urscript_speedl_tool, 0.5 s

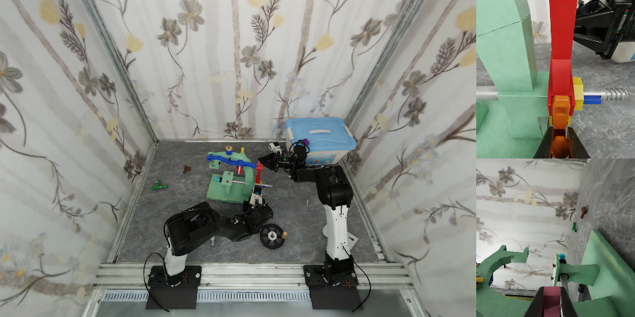R 114 755 600, -100 1 10, 2 99 12, 15. L 83 796 436, 14 28 95, 99 0 -15, 15. Camera 897, 0 78 63, 100 0 0

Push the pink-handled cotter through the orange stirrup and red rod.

speedl(in_tool([-0.006, -0.002, -0.003, 0.00, 0.00, 0.00]), a=5) # right
rq_move(255) # right
speedl(in_tool([0.000, 0.000, 0.000, 0.00, 0.00, 0.00]), a=5) # left
rq_move(254) # left
